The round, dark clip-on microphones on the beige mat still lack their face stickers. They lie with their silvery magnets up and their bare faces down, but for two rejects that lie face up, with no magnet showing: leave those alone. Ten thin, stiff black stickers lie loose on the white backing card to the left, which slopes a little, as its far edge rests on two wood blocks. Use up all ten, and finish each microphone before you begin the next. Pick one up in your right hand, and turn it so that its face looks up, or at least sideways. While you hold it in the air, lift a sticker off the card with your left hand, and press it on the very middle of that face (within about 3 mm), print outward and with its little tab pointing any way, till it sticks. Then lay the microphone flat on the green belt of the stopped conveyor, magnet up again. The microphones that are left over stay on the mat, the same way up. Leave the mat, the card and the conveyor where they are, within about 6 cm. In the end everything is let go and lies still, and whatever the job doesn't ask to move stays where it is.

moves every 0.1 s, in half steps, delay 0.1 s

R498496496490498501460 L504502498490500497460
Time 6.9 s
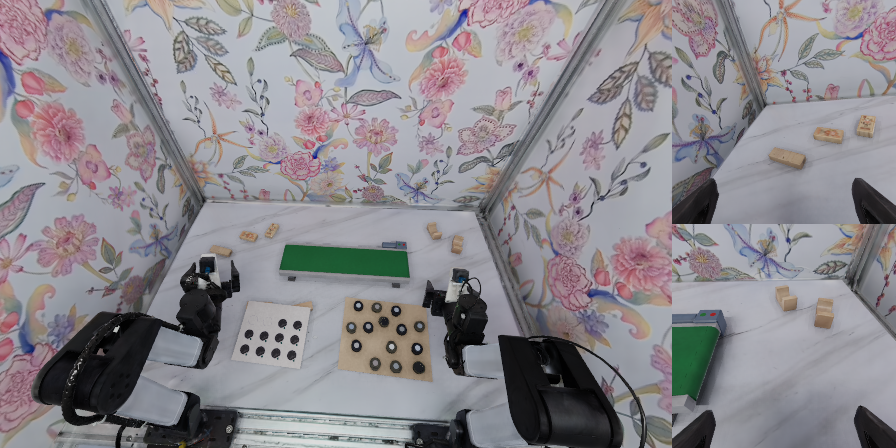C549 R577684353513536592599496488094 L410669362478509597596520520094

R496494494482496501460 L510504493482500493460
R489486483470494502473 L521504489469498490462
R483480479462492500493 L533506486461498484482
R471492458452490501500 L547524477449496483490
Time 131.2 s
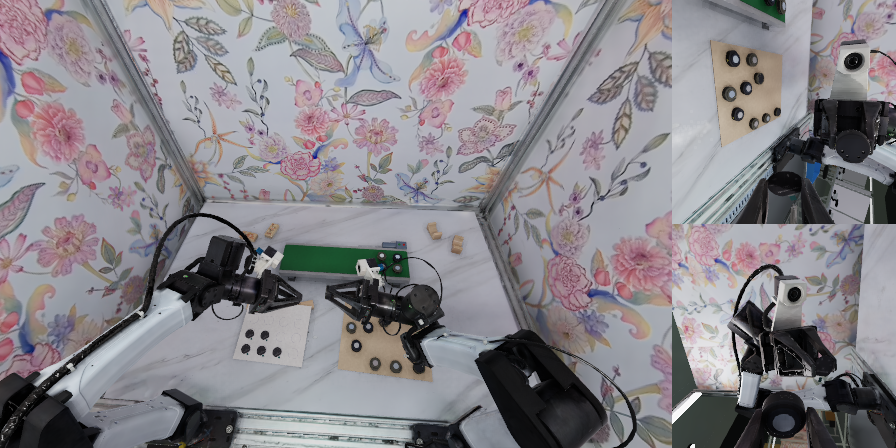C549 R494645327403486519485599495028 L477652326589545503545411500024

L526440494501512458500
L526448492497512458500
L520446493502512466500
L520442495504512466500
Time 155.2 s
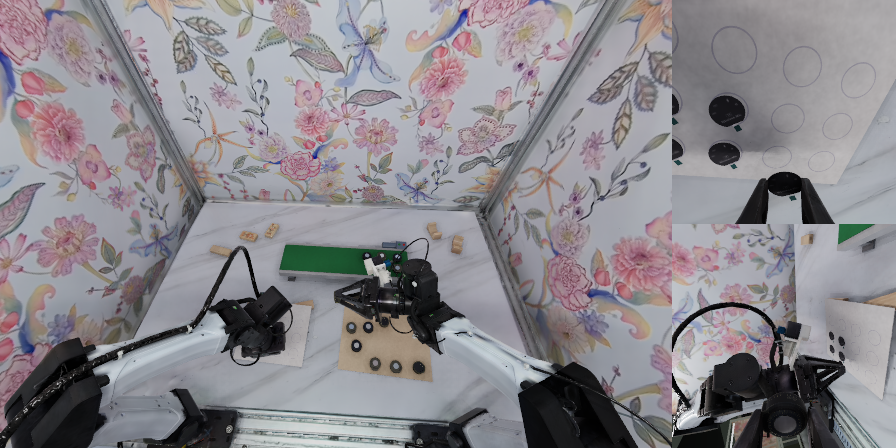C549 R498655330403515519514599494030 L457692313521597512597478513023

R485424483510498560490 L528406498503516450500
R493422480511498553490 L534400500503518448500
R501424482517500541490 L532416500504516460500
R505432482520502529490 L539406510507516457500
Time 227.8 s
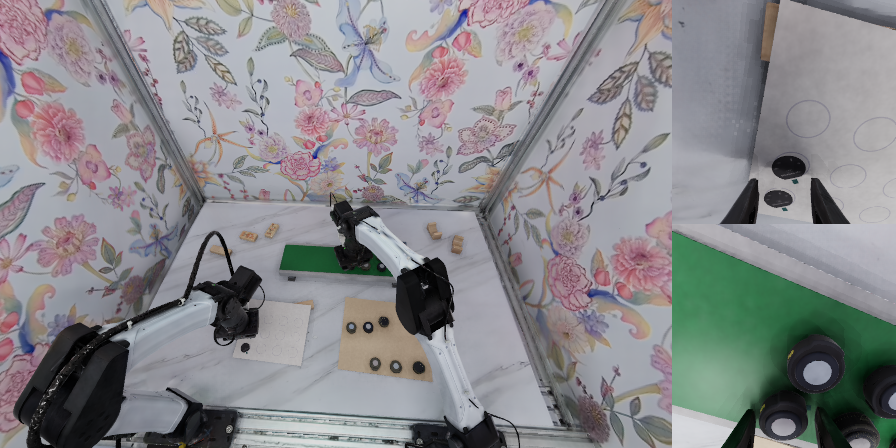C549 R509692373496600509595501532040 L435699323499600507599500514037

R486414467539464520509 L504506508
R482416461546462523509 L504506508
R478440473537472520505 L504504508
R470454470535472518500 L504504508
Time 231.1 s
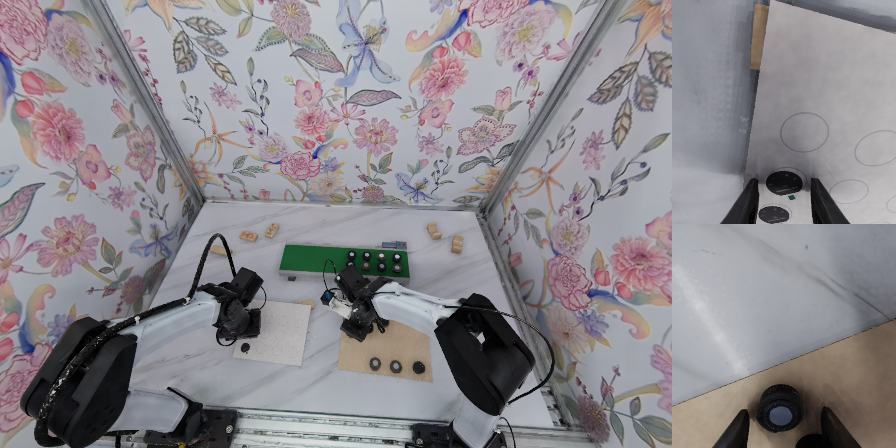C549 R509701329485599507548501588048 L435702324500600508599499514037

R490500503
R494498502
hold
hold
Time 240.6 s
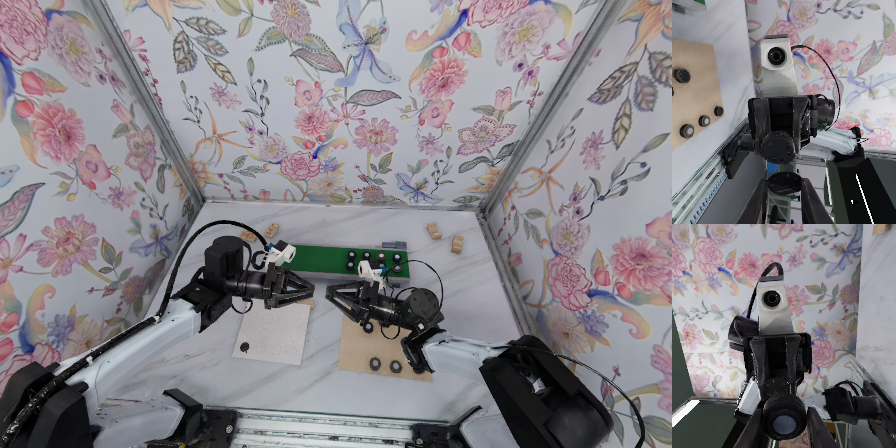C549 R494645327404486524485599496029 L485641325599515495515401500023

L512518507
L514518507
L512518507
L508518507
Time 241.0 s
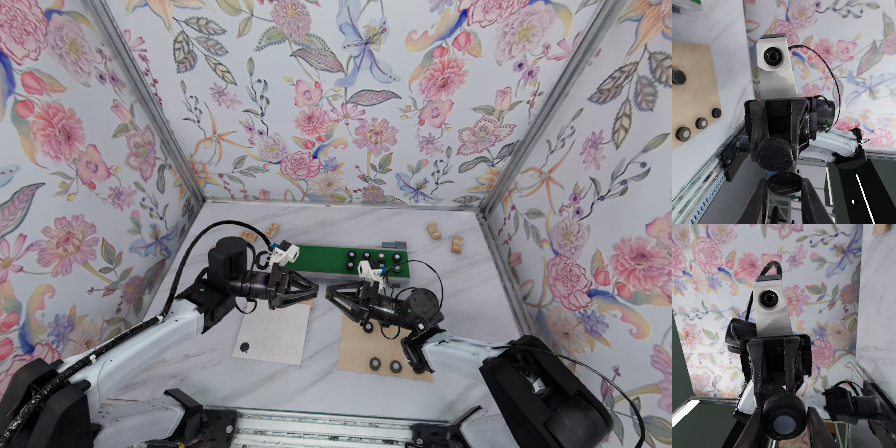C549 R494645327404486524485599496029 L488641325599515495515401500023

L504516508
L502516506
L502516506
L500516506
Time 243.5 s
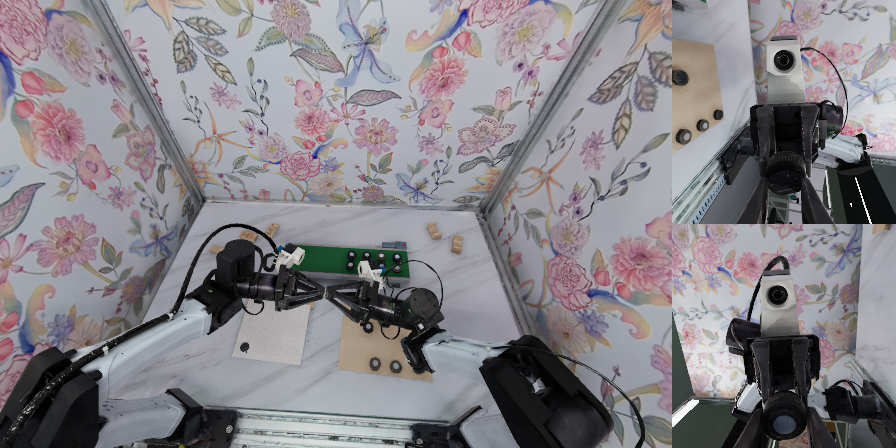C549 R494645327404487524485599496029 L491644325599516496516401502023

L520500503
L516498503
L508498500
L502498500
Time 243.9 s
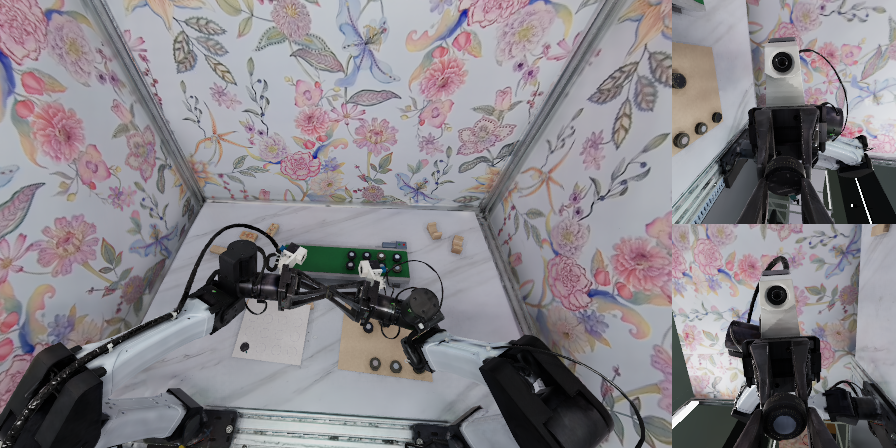C549 R494645327404487525485599496029 L492644326599516496516401502023

L500496498
L498496498
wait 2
L500496498500500500520
L500496498500500500520
L500496498500500500513
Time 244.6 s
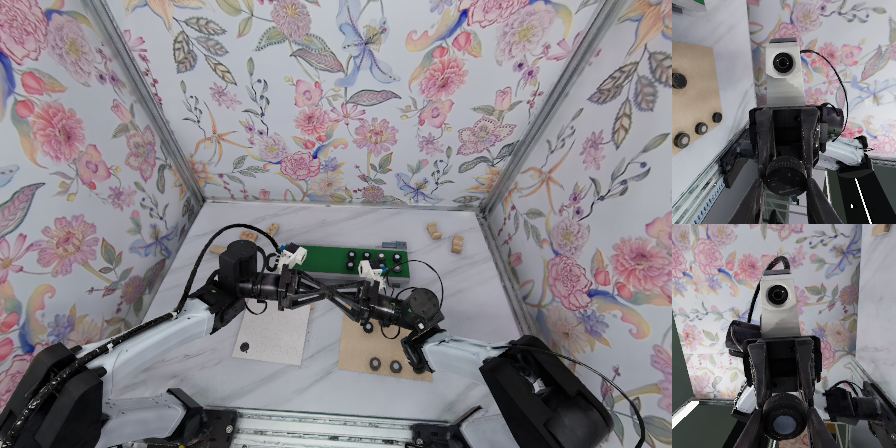C549 R494645326404487523485599496029 L492644326599516496516401502042

R504502504 L498496498
R506502506 L500496498
R506502506 L500494498
R504502506 L498494500
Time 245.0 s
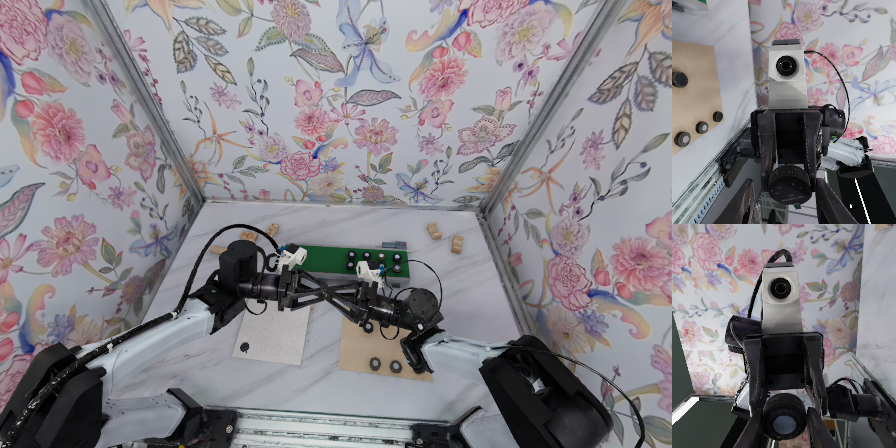C549 R493644326404486523485599497029 L492644326599516496516401503043

R504502504 L496494500
R502504502 L488496501
R502504502 L484496499
R502504502 L486496499
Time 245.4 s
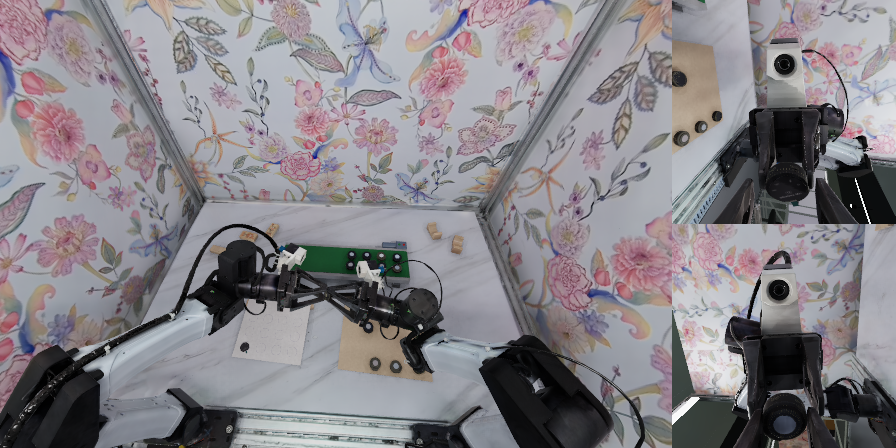C549 R493644326404486523485599497029 L491643326599516497516401502043

R502504502 L484498499
R502504502 L484500497
R502504502 L482500497
R502504502 L484498495
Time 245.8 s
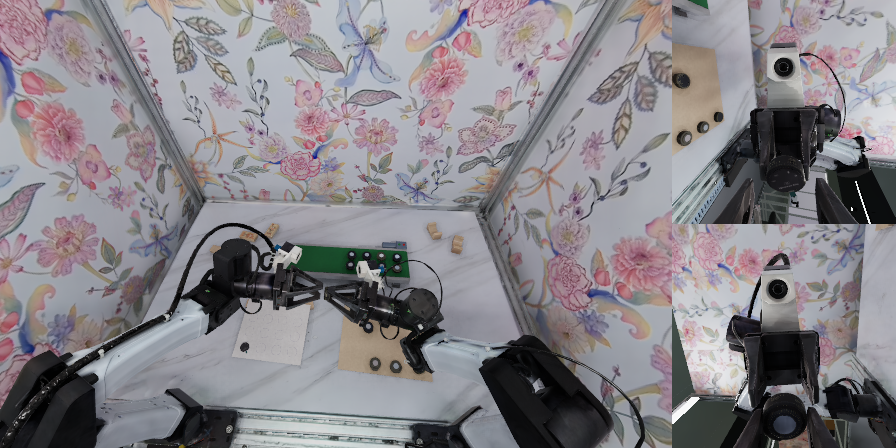C549 R493644326404486523485599497029 L488643326599516498516401503043

L486498493
L490500493
L494502494
L496502494
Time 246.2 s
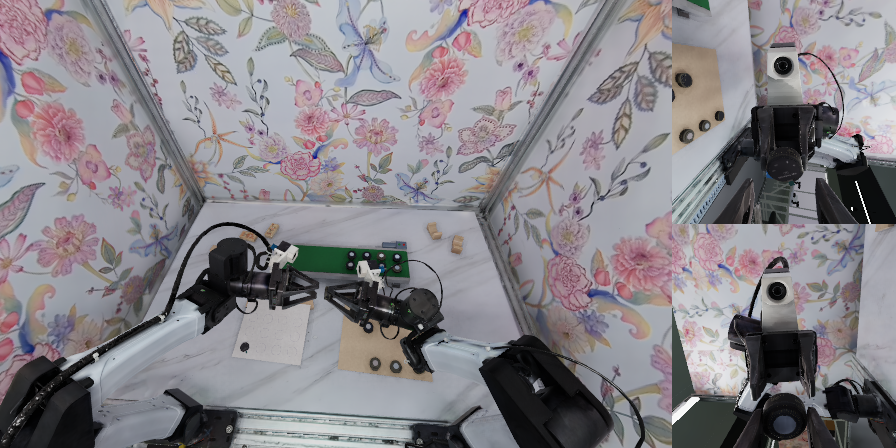C549 R494644326404486523485599497029 L487642326599516498516401502043

L496502496
L496502496
L496502496
L498502496
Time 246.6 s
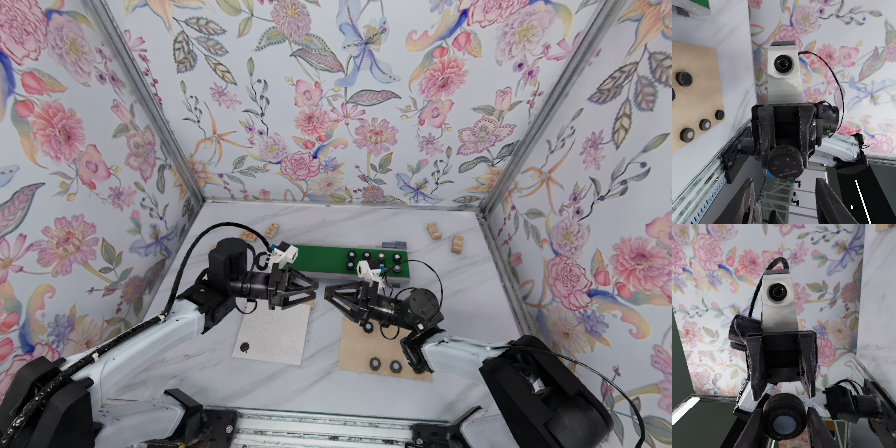C549 R494644326404486523485599497029 L487642326599516497516401502043

hold
hold
hold
hold
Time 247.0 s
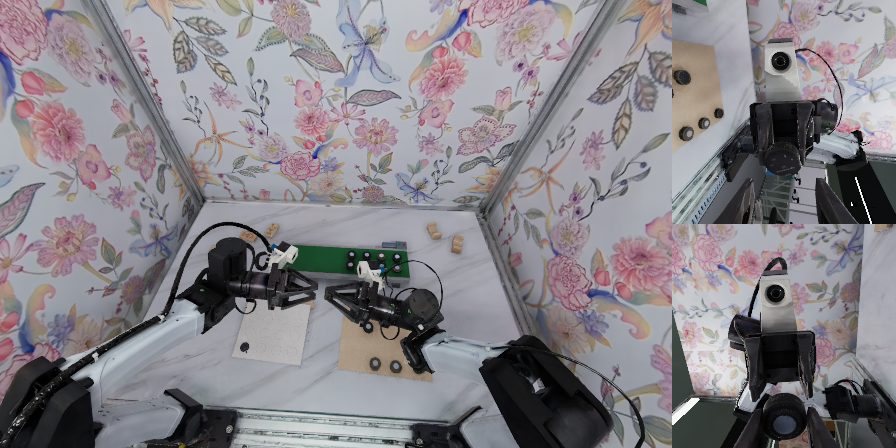C549 R494645326404486523485599497029 L486642325599515496515401501043

hold
R502502500503498490500 L496504500502498508493
R506504502509498481500 L492504500505498516493
R512508507516496469500 L480504501510496525500
R513510511522494459500 L472496506516492531500
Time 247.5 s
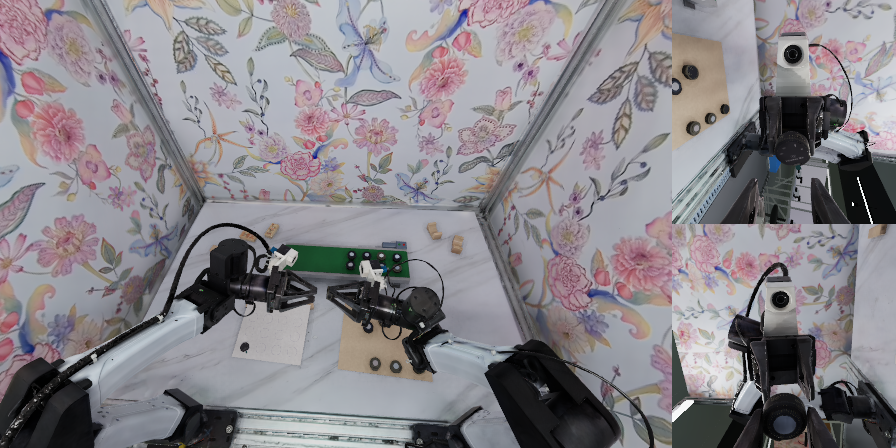C549 R496645327404491525491600500029 L485644324598521495521402502037

R510518525521492451500 L458506505516490537500
R508532532519492445500 L450524497513488543500
R505548544512492441500 L438546494509488548500
R505560548508492439500 L431556488507488548500
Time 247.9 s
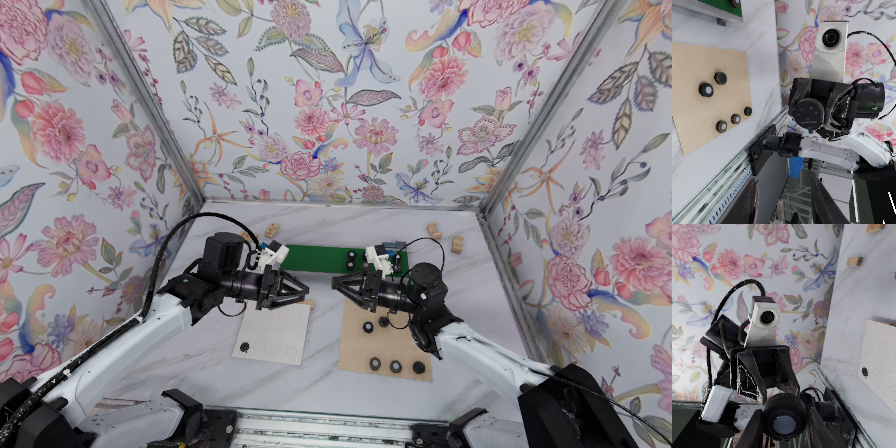C549 R498644333404506526510599513029 L480645325594535501535406496037

R503566554504492440500 L425562487505490548500
R504576558500492442500 L423562485505492546500
R504568540497494452500 L439548488504494536500
R504562540495494454500 L441552486502494536500
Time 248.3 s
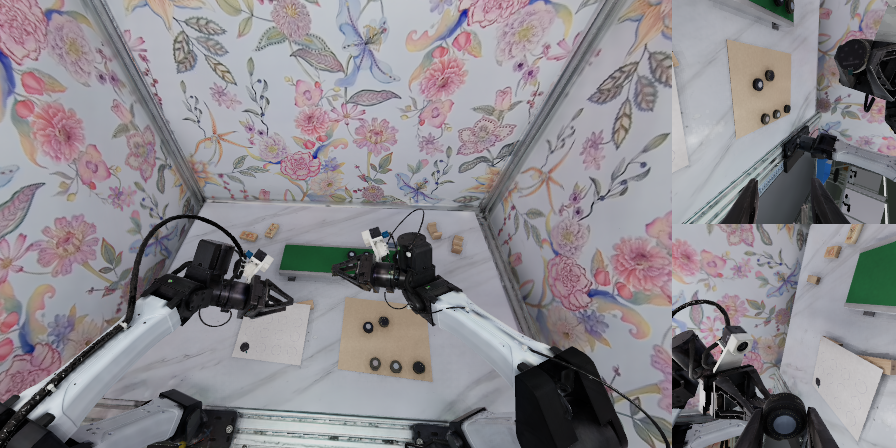C549 R498650346409532527537591520029 L468654323584554507555416497037

R505556542497494454500 L439560482500494538500
R500540540498494460500 L445558483498494532500
R503546542497496458500 L441566482496494534500
R503550542495496454500 L439570482496494538500
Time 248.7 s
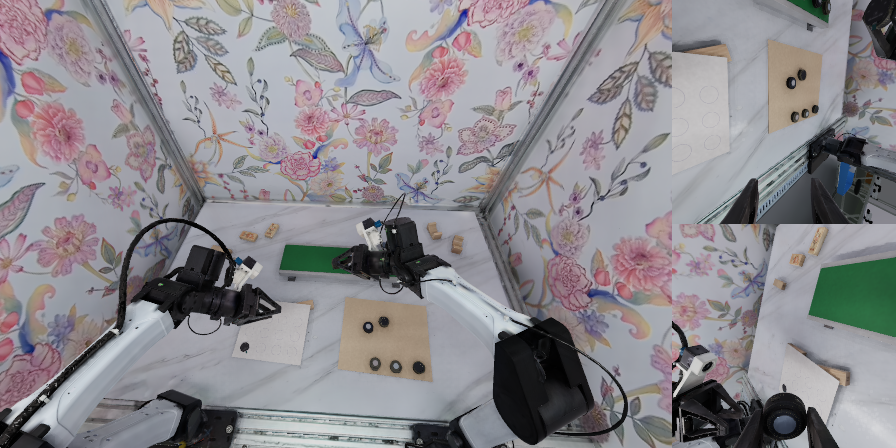C549 R499656354417548528554581522029 L460661321575565509565424498037

R500544536496496462500 L447562483496494534500
R500548538496494460500 L443566481494494536500
R498552534493494456500 L439570482494492536500
R492542529494492462500 L445562485494494532500
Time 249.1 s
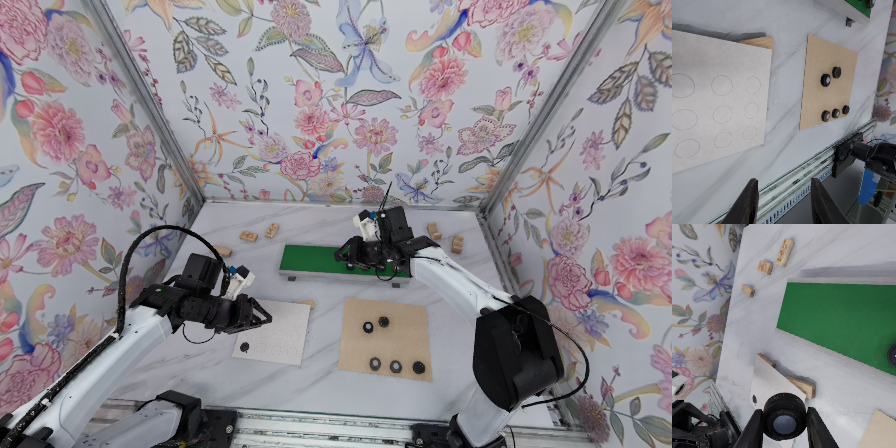C549 R500661365428563530569569522029 L453670318565575511576435501037

R492548529493492458500 L445566483494494534500
R494554528491492454500 L441568486494494538500
R493548524492494460500 L449562485494494534500
R495556522489494459500 L445566489496492536500
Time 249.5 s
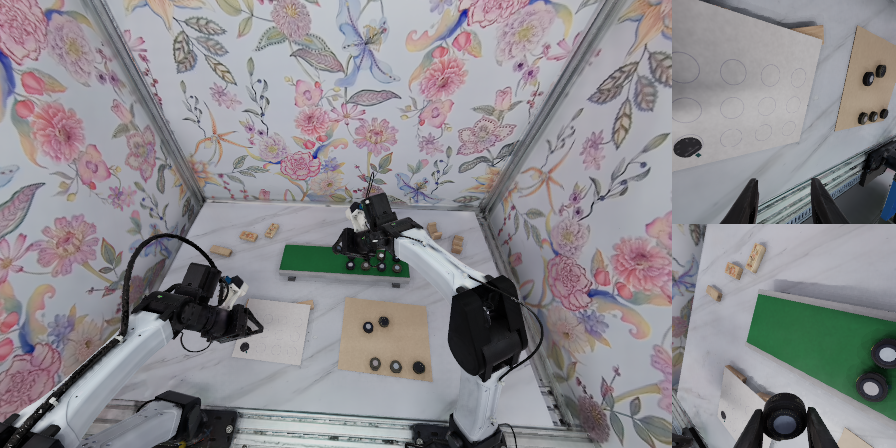C549 R498666375441574531581554524029 L446679316553584510584446504037

R499562520489494455500 L443572491496492538500
R495552516490494463500 L449562493498494534500
R497562516489494459500 L454558499498492536500
R500566508489494457500 L460552504500492536500
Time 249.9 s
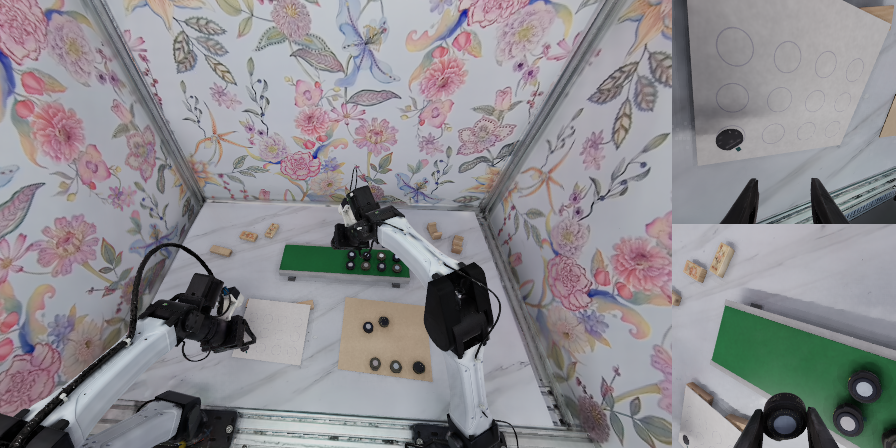C549 R498673381455584531589538525029 L440688313541591509591459507037

R498558508492494460500 L466550504498492532500
R500560498490492461500 L472544502496492534500
R501554490490494461500 L476534505496490534500
R501546490492494462500 L478530505498490532500
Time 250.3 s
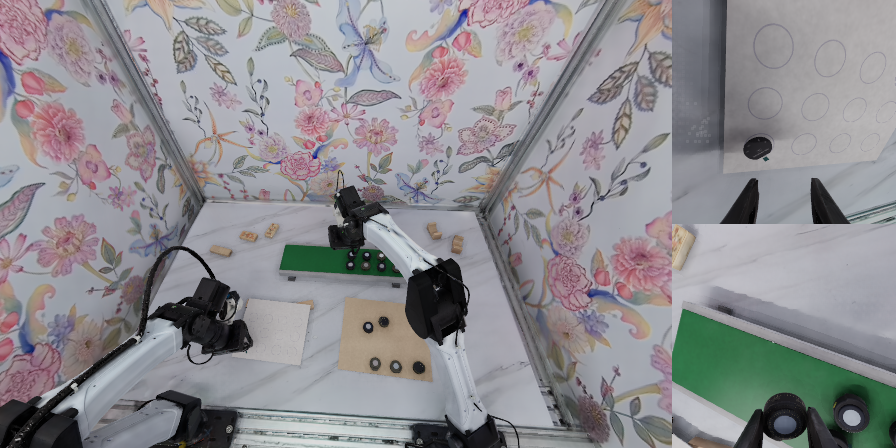C549 R497679386468589531593524526029 L437694313530595509595470507037

R503540482490494471500 L478524503498488526500
R505536476490494473500 L478520503498488528500
R505534476490496475500 L482520501498490530500
R503532480491496477500 L482520499496490532500
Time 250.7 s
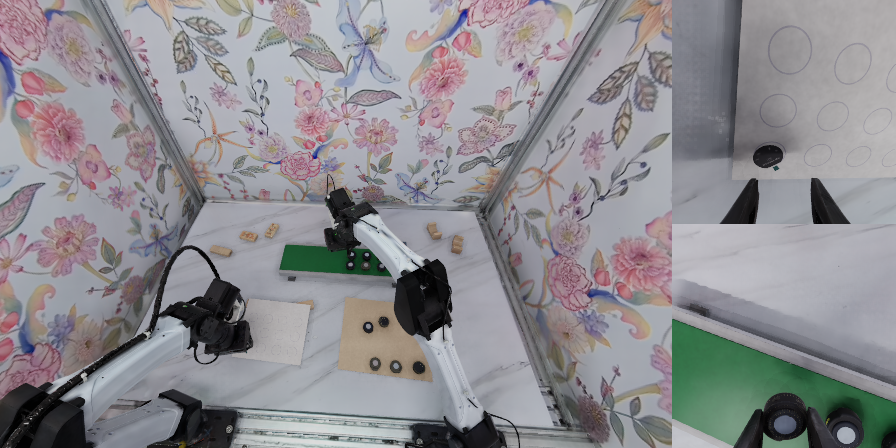C549 R497684388480593532595511528029 L436697314519598509598480509037

R499528478491496481500 L482512503500488528500
R499530476489496485500 L482508507502488528500
R500530474489496489500 L485506511502488528500
R499528476490496493500 L487504511501490524500
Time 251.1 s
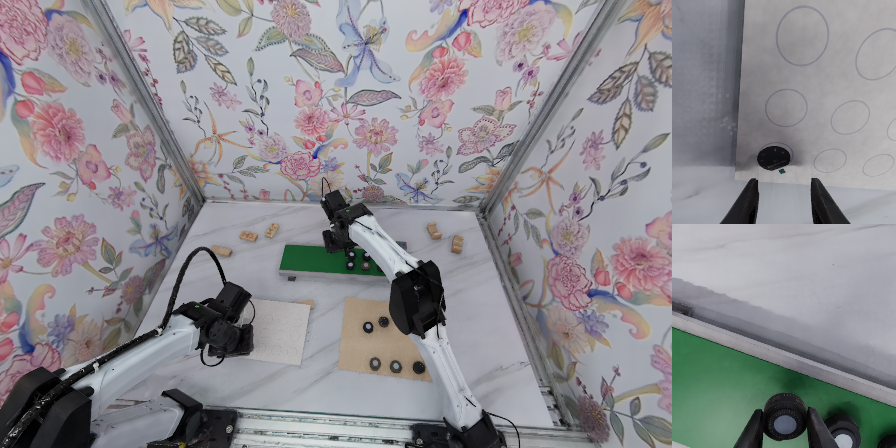C549 R497686388486593533596505528029 L436699312509599507599490510037

R497528476490498495500 L487498513503490518500
R495528476490498495500 L489492515505492512500
R495524476490498495500 L491492515505492510500
R493520478490498497500 L493492512505494510500
